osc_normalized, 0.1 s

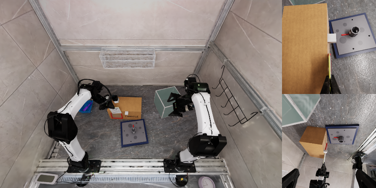R 275 -238 291, 15 49 -86, -99 3 -15, 94. L 342 147 194, 1 -59 -81, -100 3 -4, 2. Camera -131 -48 905, 65 -1 -76, 0 -100 1

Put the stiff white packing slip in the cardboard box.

[0.000, 0.000, 0.000, 0.000, 0.000, 0.000, -0.99, 0.000, 0.007, 0.003, 0.000, 0.000, 0.000, 1.00]
